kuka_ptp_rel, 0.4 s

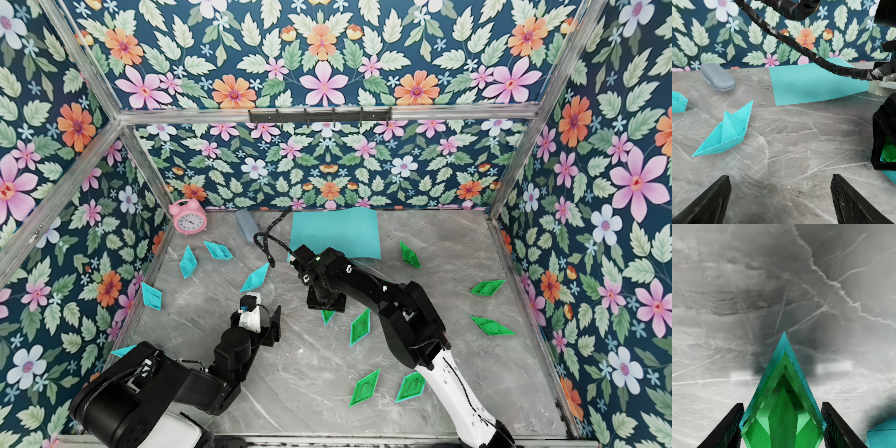R joints 46 140 119 -65 5 51, 356 32 30, 10 -1 -99, -10 -99 0, 53. L joints -28 88 7 65 -17 -6, 318 196 97, 95 -16 -27, -16 -99 1, 73. Camera -85 -24 910, 65 4 -76, 2 -100 -3

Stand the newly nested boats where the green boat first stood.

R: PTP_REL {A1 -0.42, A2 -3.42, A3 4.06, A4 -7.47, A5 -0.10, A6 -0.48}
R: GRIP(51.5)
L: PTP_REL {A1 10.86, A2 3.26, A3 4.16, A4 -1.15, A5 2.83, A6 0.63}
L: GRIP(73.8)
